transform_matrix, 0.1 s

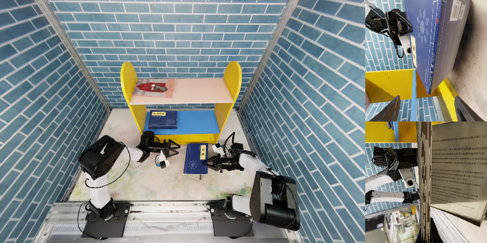R 204 -187 132, 16 92 -35, -6 -34 -94, 2. L 292 -36 114, -4 -99 -16, -1 16 -99, 74. Camera -57 -58 801, 64 -1 -77, -1 -100 1
right matrix: 0.986 -0.062 0.157 0.204 -0.169 -0.342 0.925 -0.187 -0.004 -0.938 -0.347 0.132; gripper: 0.002
left matrix: -0.999 -0.008 -0.037 0.292 0.035 0.162 -0.986 -0.036 0.013 -0.987 -0.162 0.114; gripper: 0.074

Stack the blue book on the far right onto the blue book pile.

right matrix: 0.986 -0.068 0.153 0.202 -0.167 -0.342 0.925 -0.187 -0.011 -0.937 -0.348 0.131; gripper: 0.000
left matrix: -1.000 -0.010 -0.027 0.294 0.025 0.156 -0.987 -0.046 0.014 -0.988 -0.156 0.110; gripper: 0.075
